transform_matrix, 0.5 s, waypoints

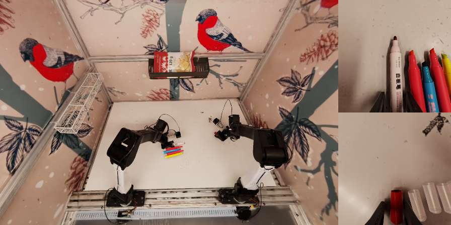R 381 -284 14, 39 28 -88, 58 -81 0, 28. L 316 44 14, 6 -57 -82, -99 -12 1, 28. Camera -116 63 881, 64 0 -77, -2 -100 -1
right matrix: 0.712 0.585 0.388 0.381 0.511 -0.811 0.284 -0.284 0.481 -0.004 -0.877 0.014; gripper: 0.028
left matrix: 0.101 -0.993 0.064 0.316 -0.810 -0.119 -0.574 0.044 0.578 0.006 -0.816 0.014; gripper: 0.028

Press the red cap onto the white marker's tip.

right matrix: 0.711 0.587 0.388 0.381 0.511 -0.810 0.288 -0.283 0.483 -0.007 -0.876 0.014; gripper: 0.004
left matrix: 0.103 -0.993 0.060 0.315 -0.814 -0.119 -0.568 0.045 0.571 0.010 -0.821 0.014; gripper: 0.005
